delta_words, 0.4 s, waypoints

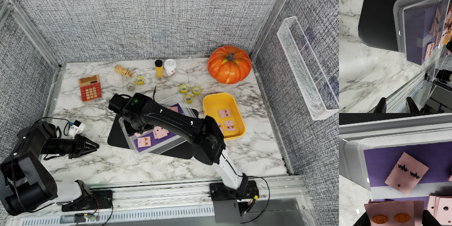R -125 769 338, -9 99 14, 93 3 35, 55. L -309 788 261, 75 64 17, 62 -77 16, 24. Camera 889, 0 88 48, 100 0 0

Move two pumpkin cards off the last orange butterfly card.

R left 3 down 15 away 29 tipnear 1 ccw 1 tipright 2 close 6 L right 0 tipaway 0 open 1
